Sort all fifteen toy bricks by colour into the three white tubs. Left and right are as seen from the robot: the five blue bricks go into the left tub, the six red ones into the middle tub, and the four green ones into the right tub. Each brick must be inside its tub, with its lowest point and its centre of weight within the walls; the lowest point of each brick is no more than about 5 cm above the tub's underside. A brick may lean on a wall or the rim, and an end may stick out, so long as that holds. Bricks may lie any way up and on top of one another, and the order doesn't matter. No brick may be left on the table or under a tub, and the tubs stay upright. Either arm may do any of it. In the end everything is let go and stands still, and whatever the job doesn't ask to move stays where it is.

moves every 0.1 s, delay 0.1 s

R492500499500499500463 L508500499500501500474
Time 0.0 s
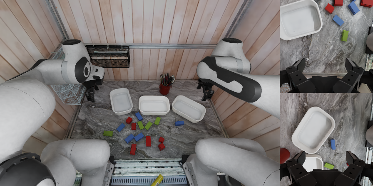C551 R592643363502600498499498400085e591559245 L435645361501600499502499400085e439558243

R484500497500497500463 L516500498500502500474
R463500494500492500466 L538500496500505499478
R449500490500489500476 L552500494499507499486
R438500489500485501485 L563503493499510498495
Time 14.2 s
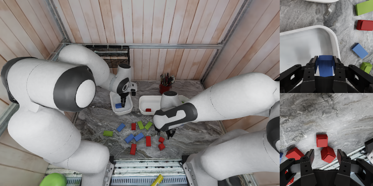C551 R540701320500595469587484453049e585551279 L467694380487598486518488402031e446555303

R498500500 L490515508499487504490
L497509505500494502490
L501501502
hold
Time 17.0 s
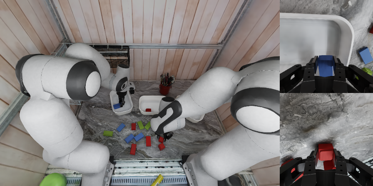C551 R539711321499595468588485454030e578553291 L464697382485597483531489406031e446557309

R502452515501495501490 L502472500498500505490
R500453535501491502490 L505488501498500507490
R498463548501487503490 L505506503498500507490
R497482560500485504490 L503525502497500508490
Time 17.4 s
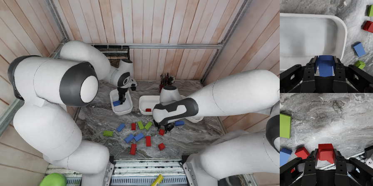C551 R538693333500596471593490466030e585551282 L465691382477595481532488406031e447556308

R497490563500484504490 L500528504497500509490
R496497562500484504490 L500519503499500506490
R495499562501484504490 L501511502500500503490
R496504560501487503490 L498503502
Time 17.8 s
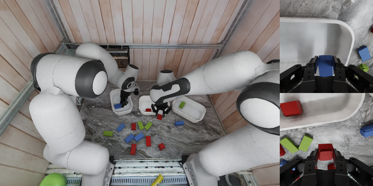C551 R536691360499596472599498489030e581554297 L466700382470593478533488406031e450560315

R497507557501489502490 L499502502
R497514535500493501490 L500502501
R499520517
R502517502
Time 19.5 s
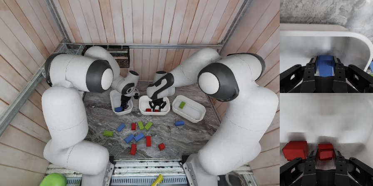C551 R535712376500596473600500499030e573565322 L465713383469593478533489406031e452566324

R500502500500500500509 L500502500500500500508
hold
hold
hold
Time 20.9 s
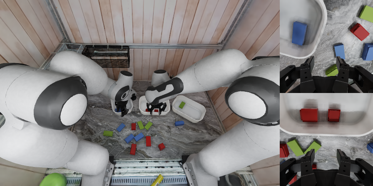C551 R527693352501598478600500501047e579554295 L466694353483597483570500429048e444551288

R481500436507500500500 L501524462504487497500
R481504436507500500500 L502522485502493499500
R481508436506500501500 L502515495501497499500
R487516454503500501500 L501505502
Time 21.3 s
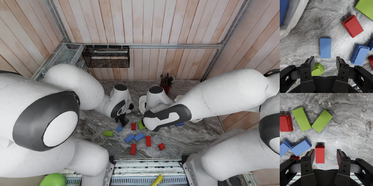C551 R519695326501599487600500502047e581552282 L466702343488598485579500438047e443551282

R491522469502500500500 L499502500
R496519489
R497514496
R500504501
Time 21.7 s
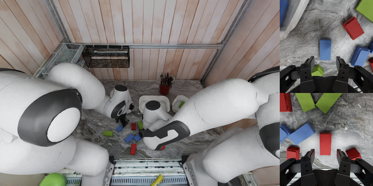C551 R516702318500599489600500502047e578552282 L466702343488598485579500439047e443551284

hold
hold
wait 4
R500510500 L500510500
R499519501 L499521500
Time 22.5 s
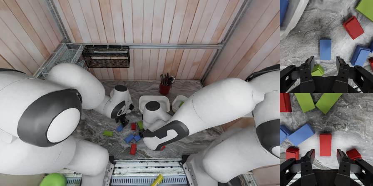C551 R516703318501599489600500502047e576553285 L466703343488598486579500438047e444551287

R499527501 L500529500
R499525501 L500528502
R499516501 L501517503
R500510501 L500511502
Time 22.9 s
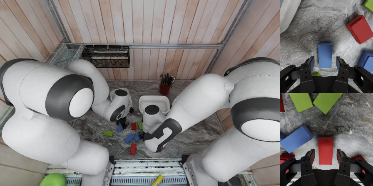C551 R516713318501599489600500502047e570555294 L466713343488598485579500438047e447553297

R500504501501501500460 L500505501500500501460
R500503500501501500460 L500504501500499500460
R500502499500500500460 L501503501499499500460
R501502500500500500465 L500502501499500500465
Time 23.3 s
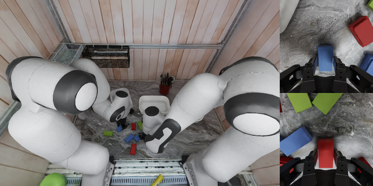C551 R516714318500600490600500501030e568556296 L466714343488598485579500439029e447554301

R501502500500500500470 L500502500499500500471
R501502500500500500470 L500502500500500500471
R501502500500500500470 L500502500500500500471
hold
hold
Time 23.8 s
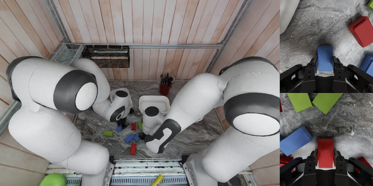C551 R516714318500600490600500501030e569555296 L466714343488598485579500439029e447554300

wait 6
R501492501 L500492500
R501483501 L500482500
R501462510 L498459511499504500490
R500448518 L496444520499508500490
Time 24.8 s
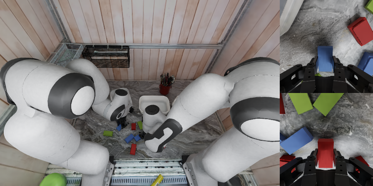C551 R516707320500600491600500501030e573554290 L466708344488598485577500437029e446552295

R501453540 L492450541497513499490
R501466555 L488466555496517498490
R502487567 L484488567495519498490
R500494567 L485496569495520498490
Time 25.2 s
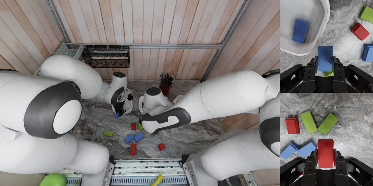C551 R517692341500600491600500500030e580552285 L461692366487598485560496420029e443552291

R498498565499500500490 L488508566496520498490
R499499566 L488516565496519498490
R500501568 L490531547497515499490
R498503566 L494539531498511499490
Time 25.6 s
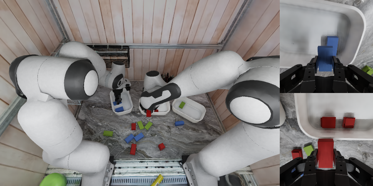C551 R518692369499600490600501500030e575556303 L456699391485597483537489408029e445559313

R498513563499500499490 L499535511499506499490
R499522561 L500526505
R499534542 L499512502
R498537524 L501506501
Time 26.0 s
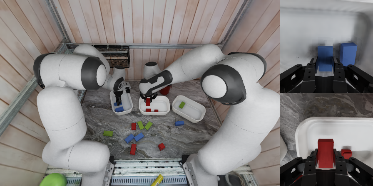C551 R518701393500599489600500499030e571565321 L456712394486597483532488406029e446565325

R497530506 L501503501500501501514
R498523502 L500502501500501500511
R499512501 L500500502500500500511
R499507501 L500499501500500500505
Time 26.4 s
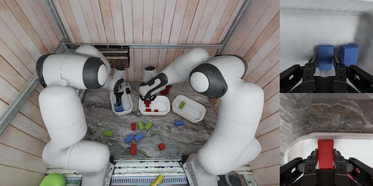C551 R517712394500599489600500500030e569571329 L455713394485597483531488406040e446566326

R499502501501501500514 L501498501
R500502500501501500510 L501499500
R500502499500500500510
hold
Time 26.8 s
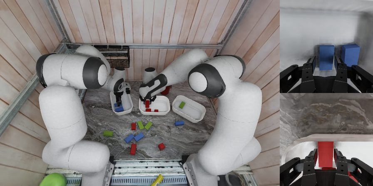C551 R517713394500599490600500499040e568572330 L455713394485597483531488406040e446566326

hold
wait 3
R499491500 L500492500
R499482500 L500486500
R496465487500508500500 L500468499
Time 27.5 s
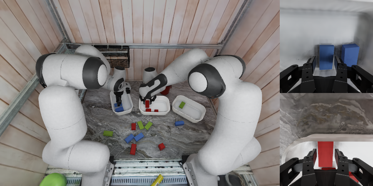C551 R517710395500599490600500499040e569569327 L456710394485597483531488406040e446564323

R493455474501517500500 L500456497
R488462453501528500540 L500447493
R484476441501537500540 L499446489
R483493438501540500538 L498462485
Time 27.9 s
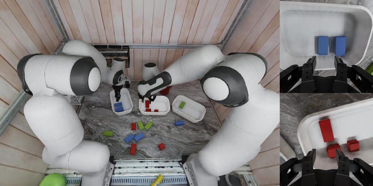C551 R512694379497599490592499460051e572560313 L456690392485597483531488406040e444558311

R483498441502541500529 L497475484
R484505442501540501520 L497492486
R484512441500538501511 L498498490
R488522458500528501500 L499500495
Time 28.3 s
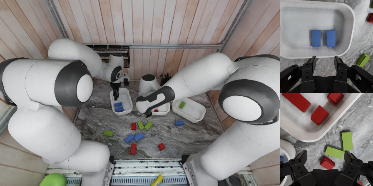C551 R505696354492600495553499415080e572556302 L455683387485597482531488406040e443554302

R492525475500518501500
R498520494500510501500
R500514498500504500500
R499504500
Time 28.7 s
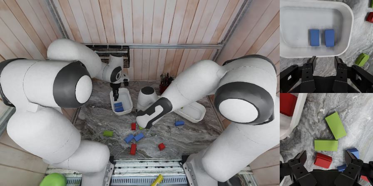C551 R503704347491599496537500407080e569557302 L455683386485597482531488406040e443554301

hold
hold
hold
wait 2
R501510500
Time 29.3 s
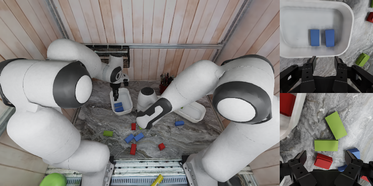C551 R503705347491600496537500407080e567558304 L455683386485597483531488406040e443554301

R501519499
R501526499
R500524500
R499515502
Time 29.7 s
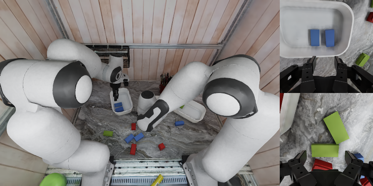C551 R503714347491600496537500407080e564561309 L455683386485597483531488406040e443554301

R499509501
R500503501500500501460
R500502500500500500460
R500501500500500500460
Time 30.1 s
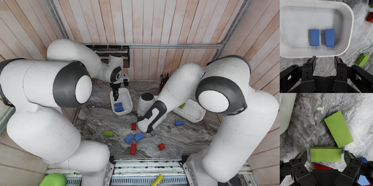C551 R503716348491599496537500407068e562563312 L455683386485597483531488406040e443554301

R500501499500500500460
R500500499500500500460
R500500500500500500460
R500500500500500500460
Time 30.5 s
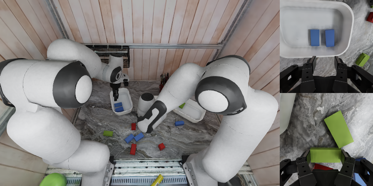C551 R503716347491599496537500407060e562563311 L455683386485597483531488406040e443554301

R501491500
R501483500
R510462502499498500490 L506500492501499500510
R518448504499496499490 L512500485501499501510
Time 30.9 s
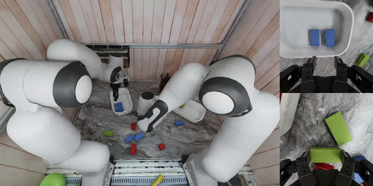C551 R504710348491599496538500408060e567559306 L455683386485597483531488406043e443553299

R538451511499493498490 L526500465501497502507
R551463514499490497490 L536500453501496502500
R562484517498488497490 L542500443501495503500
R563491520499487498490 L541499444502493503500
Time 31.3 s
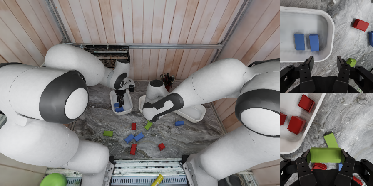C551 R523694354495600494550497414060e579553292 L468683368483597483537490407050e444551289

R563496520499487497490 L541499445502492504500
R564498520498486497490 L542499444502492504500
R564499520498486497490 L543501443502493504500
R563499521498486497490 L543503444502493503500
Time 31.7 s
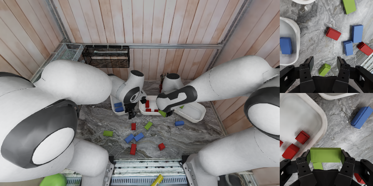C551 R550693363500600491567493426060e585552289 L486683344480597484547496412050e445551277

R563499519498487497490 L538518449502493503500
R563499520498488498490 L534532454502493503500
R560501520498491498490 L522542472501495502500
R556503519498492498490 L513541487
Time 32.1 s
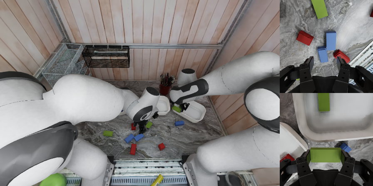C551 R577693371505599490578489438060e589552292 L499694325477596485555500416050e448551277

R532513511498495499490 L503526501500498500500
R513522505 L502515501
R499522500 L502504500
R499514501 L502501500
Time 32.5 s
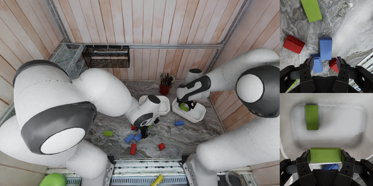C551 R585701373507599488580487442060e590553299 L500702325477596484556500417050e453552286

R501502501
hold
hold
hold
hold
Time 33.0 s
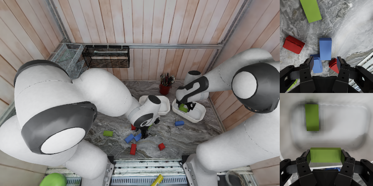C551 R586701374507599488580488442060e589554302 L500702325477596484556500417050e453552287

hold
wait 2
R499510500 L499511499
R499521500 L499521499500499501500
R500529500 L499528499
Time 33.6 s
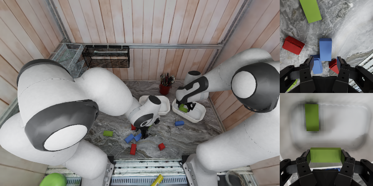C551 R586704373507599488580487442060e589555305 L500706324477596484557500418050e455553291

R500528501 L500526501
R500517502 L500516502
R500511501 L501511501
R500505501501500500514 L501505501501500500460
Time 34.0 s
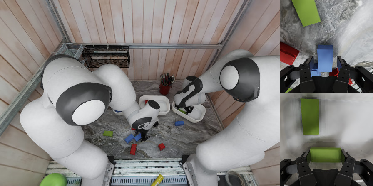C551 R586713373507599488580488442060e587558313 L500714324477596484557500418050e459556301

R500504501501500500511 L501503500501500500460
R500502500500500500511 L500501500500500500460
R500502499500500500505 L500500500500500499462
L500500500500500499470
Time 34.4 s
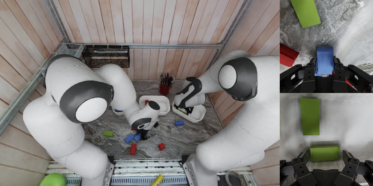C551 R586714374507599489581488442071e587558314 L500715325477596485557501418029e459557302

L500500499500500500471
L500500499500500500471
R500491500 L500492499
R500481500 L500483500
R496459494499497500500 L496463508
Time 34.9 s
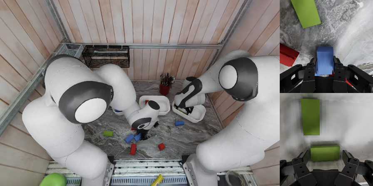C551 R586711374507599489581488442071e588556308 L500712325477596485557500418029e457555297

R491446488498495500500 L492451516500502500490
R475455470495488500477 L484454534500504500490
R463472455493482500477 L480465547499505500490
R454494445491478501480 L476483559499506500490
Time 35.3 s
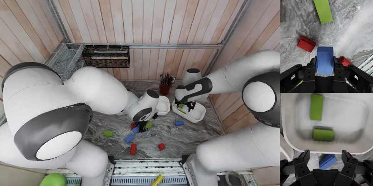C551 R577693363510598484590484458058e590552290 L495694337477596486553501415029e451552286

R456497446490476503489 L476491561499506500490
R458499445488475504500 L478498558500507501490
R458499444488474504500 L478499559499507501490
R458499442488474505500 L476499562500507501490
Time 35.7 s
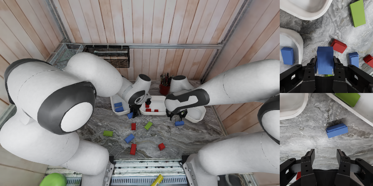C551 R559693341514595473599485498047e589551280 L485692362476596488544500410029e449553296

R459499442488475506500 L476499561500507501490
R461503443489478506500 L477499560500507501490
R462507442489481506500 L477499560499507501490
R471516455492486504500 L477504560499506501490
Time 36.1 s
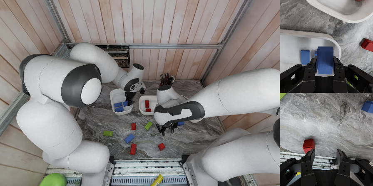C551 R543694317518591464594495534047e587551279 L475692387474596491535500406029e448558310

R480522470494491503500 L477508559500505501490
R491520489497496502500 L485515542500504501490
R495513495 L490517528
R498504500 L497514512
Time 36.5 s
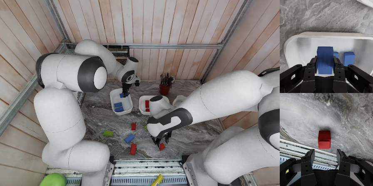C551 R538701309519590461591499542047e582552284 L468698405473596492530500405029e448564323

R499501499 L498509507
R499500499 L499502502
hold
hold
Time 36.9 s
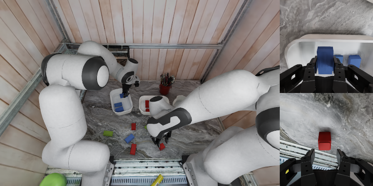C551 R538702309519590461591499542047e581552285 L468701407473596492530500405029e448566326

hold
R499509499 L500510501500501500490
R498517499 L500521500
R499523499 L500529500
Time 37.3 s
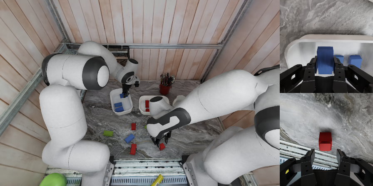C551 R538705309519590460591499542047e579552287 L468704407473596492529500404029e448568328

R499521500 L499527501
R498513501 L500516502
R498508501 L500510502
R499503501500500501460 L500504501500500500514
